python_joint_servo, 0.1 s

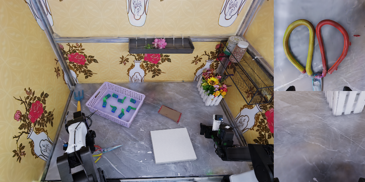R joints 1 85 13 43 0 3, 343 -307 69, 88 -2 -47, -4 -100 -4, 92. L joints 24 74 46 -62 1 -84, 175 381 85, 0 -1 -100, 95 32 0, 57. Camera -147 113 910, 67 3 -74, 4 -100 0
right.servo_j([0.022, 1.475, 0.236, 0.753, 0.008, 0.058])
right.gripper.move(0.092)
left.servo_j([0.424, 1.299, 0.804, -1.089, 0.013, -1.469])
left.gripper.move(0.057)

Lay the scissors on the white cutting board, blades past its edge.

left.servo_j([0.426, 1.304, 0.784, -1.059, 0.012, -1.465])
